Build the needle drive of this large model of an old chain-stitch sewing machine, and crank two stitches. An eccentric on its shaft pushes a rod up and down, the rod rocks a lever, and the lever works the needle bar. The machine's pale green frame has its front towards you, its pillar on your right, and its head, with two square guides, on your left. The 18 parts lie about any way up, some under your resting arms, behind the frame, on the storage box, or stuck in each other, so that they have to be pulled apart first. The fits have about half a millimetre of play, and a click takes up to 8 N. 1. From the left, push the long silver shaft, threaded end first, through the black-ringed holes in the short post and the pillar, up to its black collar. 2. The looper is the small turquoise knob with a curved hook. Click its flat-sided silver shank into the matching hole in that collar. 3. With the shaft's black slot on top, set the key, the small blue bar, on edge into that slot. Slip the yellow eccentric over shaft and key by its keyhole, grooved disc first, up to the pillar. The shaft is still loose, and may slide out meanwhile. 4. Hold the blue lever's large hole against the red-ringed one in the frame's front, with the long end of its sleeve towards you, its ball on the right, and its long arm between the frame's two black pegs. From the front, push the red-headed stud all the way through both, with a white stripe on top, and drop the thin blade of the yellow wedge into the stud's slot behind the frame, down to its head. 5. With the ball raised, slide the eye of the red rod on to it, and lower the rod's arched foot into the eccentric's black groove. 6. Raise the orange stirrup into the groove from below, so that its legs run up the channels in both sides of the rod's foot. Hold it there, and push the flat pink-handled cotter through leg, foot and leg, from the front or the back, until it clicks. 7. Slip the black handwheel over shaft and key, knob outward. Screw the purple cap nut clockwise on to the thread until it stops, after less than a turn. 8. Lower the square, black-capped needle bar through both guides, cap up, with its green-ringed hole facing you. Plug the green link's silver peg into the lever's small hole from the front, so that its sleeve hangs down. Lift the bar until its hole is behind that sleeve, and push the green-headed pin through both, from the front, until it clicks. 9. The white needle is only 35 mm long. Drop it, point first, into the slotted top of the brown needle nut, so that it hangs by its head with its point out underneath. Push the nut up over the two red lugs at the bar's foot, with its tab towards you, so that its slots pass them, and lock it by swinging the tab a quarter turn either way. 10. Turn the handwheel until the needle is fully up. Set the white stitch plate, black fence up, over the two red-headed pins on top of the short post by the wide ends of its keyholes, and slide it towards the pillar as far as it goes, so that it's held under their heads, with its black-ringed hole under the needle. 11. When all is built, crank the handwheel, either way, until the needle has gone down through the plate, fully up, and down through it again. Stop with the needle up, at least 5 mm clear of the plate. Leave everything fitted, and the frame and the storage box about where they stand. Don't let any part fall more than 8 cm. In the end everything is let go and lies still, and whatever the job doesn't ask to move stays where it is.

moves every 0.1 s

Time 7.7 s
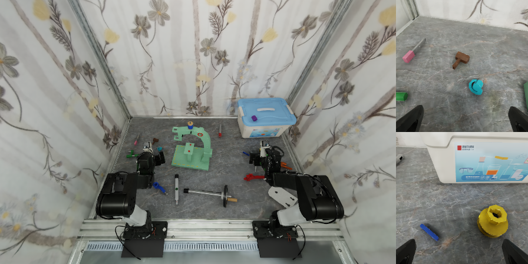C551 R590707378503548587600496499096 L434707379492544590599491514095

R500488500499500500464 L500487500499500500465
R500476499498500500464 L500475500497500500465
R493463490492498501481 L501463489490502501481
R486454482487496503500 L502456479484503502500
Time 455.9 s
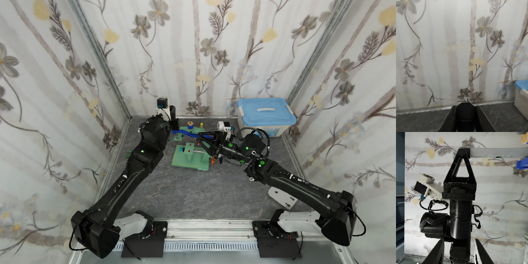C551 R500623342408488537489599504034 L473619380516500599599498484022

hold
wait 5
L500503500
L500506500
L500508500
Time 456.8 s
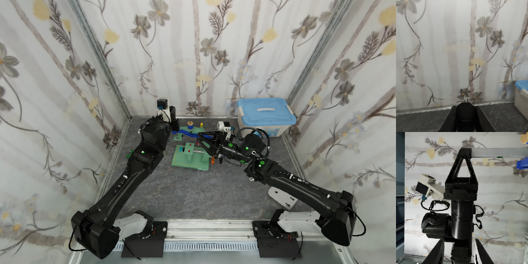C551 R500623342408488537489599504034 L472620379516499599599498484022

L500506500
hold
hold
hold
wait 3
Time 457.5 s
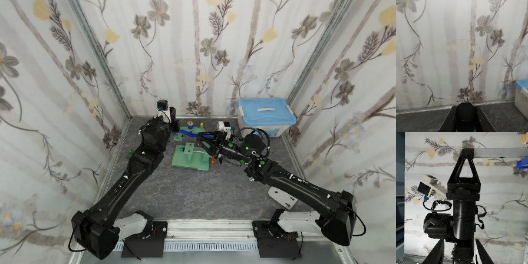C551 R500623342408488537489599504034 L472620379516499599599498484022

L500500500499500500509
hold
hold
hold
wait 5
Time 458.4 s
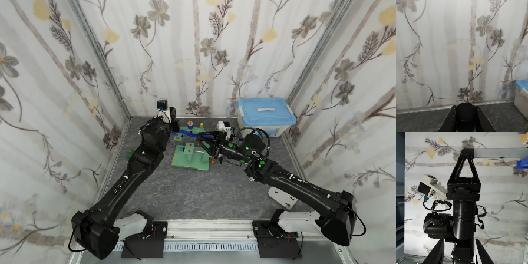C551 R500623342408488537489599504034 L472620379516499599599497484022

L500507500
L500514500
L500520500
L500527501
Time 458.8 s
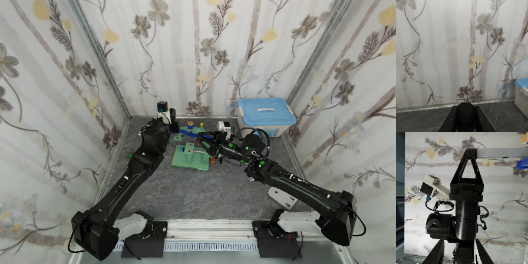C551 R500623342408488537489599504034 L472624379516500599599497484022

L501520501
L501515501
L500510500503500500500
L500511500504500499500
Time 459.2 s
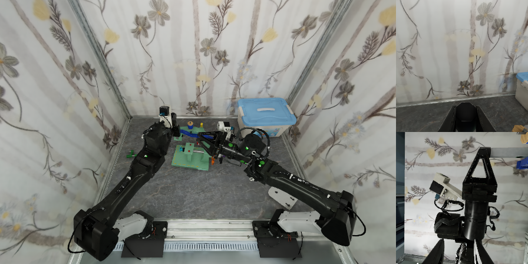C551 R500623342408488537489599504034 L473630380517503599599498483022

L501506499504500499500
L500503499504500499500
L500501499504500499500
L500504499504500499500
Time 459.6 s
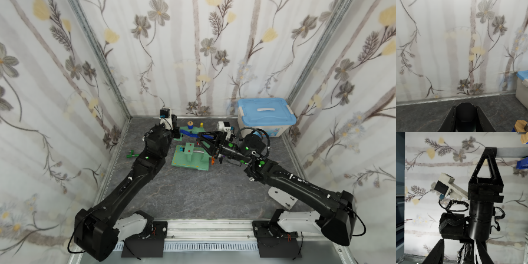C551 R500623342408488537489599504034 L473632380517503599599498483022

L500507499504500499500
L500506499504500499500
L500502499504500499500
L500497499504500499500
